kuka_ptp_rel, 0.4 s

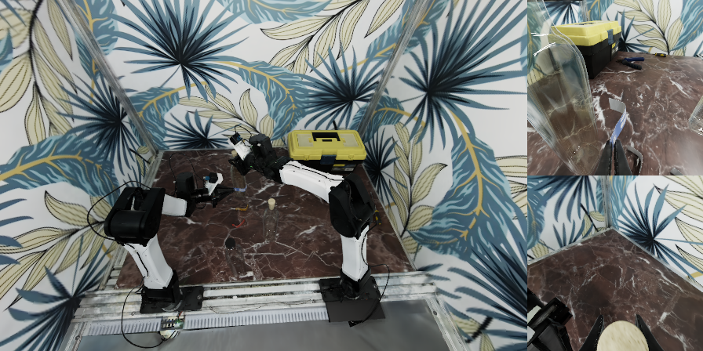R joints 38 114 92 -3 -12 -6, 442 91 231, 55 72 -42, 79 -61 -1, 27. L joints -6 108 42 42 66 23, 370 111 119, 27 -95 -17, -96 -28 0, 3. Camera -118 2 813, 63 -3 -78, -5 -100 0

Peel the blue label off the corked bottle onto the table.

R: PTP_REL {A1 0.02, A2 -0.10, A3 -0.14, A4 0.04, A5 0.03, A6 0.02}
R: GRIP(0.0)
L: PTP_REL {A1 -0.02, A2 -0.40, A3 -0.16, A4 -1.14, A5 0.77, A6 1.03}
L: GRIP(0.0)
